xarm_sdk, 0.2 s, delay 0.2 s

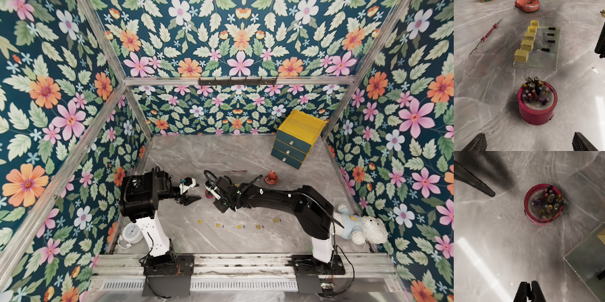R 253 103 70, 31 38 -87, 77 -64 0, 4. L 315 215 46, 21 -90 -39, -98 -22 -2, 70. Camera -113 62 906, 63 0 -78, 0 -100 -1
right.set_servo_cartesian([253.2, 103.4, 70.0, -179.7, -29.0, 50.4])
right.set_gripper_position(35)
left.set_servo_cartesian([314.5, 214.9, 45.8, -177.1, -67.1, -80.0])
left.set_gripper_position(646)

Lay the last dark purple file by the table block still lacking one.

right.set_servo_cartesian([211.6, 147.9, 87.9, -180.6, -33.4, 25.3])
right.set_gripper_position(0)
left.set_servo_cartesian([308.8, 208.7, 43.2, -180.8, -69.6, -77.1])
left.set_gripper_position(650)
